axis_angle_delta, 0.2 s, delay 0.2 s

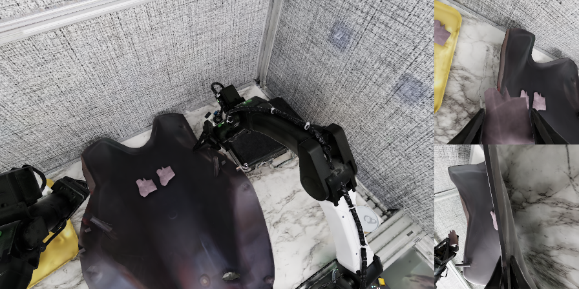R 515 -140 111, 18 80 -57, -39 -47 -79, 8. L 508 195 201, 61 -19 -77, 24 -88 40, 51. Camera 152 -2 752, 46 -27 -85, -51 -86 -1

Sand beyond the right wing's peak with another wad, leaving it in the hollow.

right position: 0.0 0.0 0.0; rotation: -0.68 0.62 -0.40 0.1; gripper: 0.1
left position: -2.4 -5.9 3.1; rotation: -0.89 0.08 0.45 8.4; gripper: 1.0
